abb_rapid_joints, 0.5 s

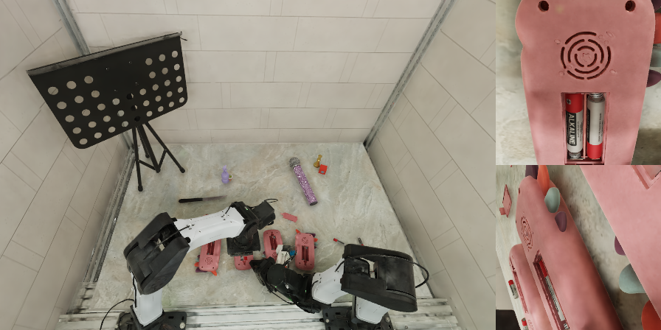R joints 70 99 17 47 21 104, 171 0 32, 59 61 -53, -37 -38 -85, 0. L joints -52 107 73 -55 0 -59, 203 36 59, 0 -1 -100, 10 -100 1, 0. Camera -106 53 902, 63 -4 -78, -3 -100 3
T_ROB_R: MoveAbsJ [70.2,98.7,17.1,46.9,20.5,104.4], vmax, fine, tool0;
T_ROB_R: g_MoveTo 0.0;
T_ROB_L: MoveAbsJ [-52.4,107.2,73.0,-55.1,-0.4,-58.7], vmax, fine, tool0;
T_ROB_L: g_MoveTo 0.0;

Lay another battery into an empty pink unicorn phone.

T_ROB_R: MoveAbsJ [70.4,86.5,20.0,33.2,20.4,104.5], vmax, fine, tool0;
T_ROB_L: MoveAbsJ [-41.5,91.8,58.3,-55.1,3.5,-72.6], vmax, fine, tool0;
T_ROB_L: g_MoveTo 27.3;
